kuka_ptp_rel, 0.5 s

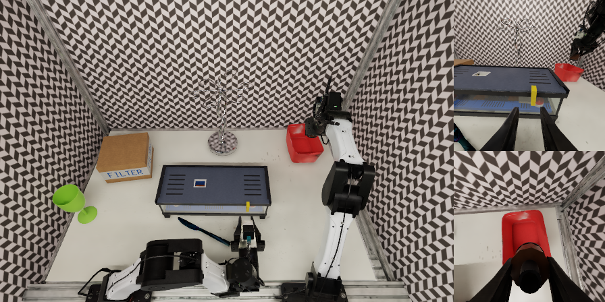R joints -9 127 121 -46 -2 -5, 570 -392 181, 60 -7 -79, -7 -100 3, 49. L joints -86 131 61 86 -86 13, 196 -97 140, 100 0 0, 0 -100 4, 30. Camera -119 -37 889, 63 0 -78, 0 -100 -1

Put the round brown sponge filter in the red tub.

R: PTP_REL {A1 0.09, A2 8.87, A3 4.37, A4 0.91, A5 -0.64, A6 -0.81}
R: GRIP(44.6)
L: GRIP(30.1)
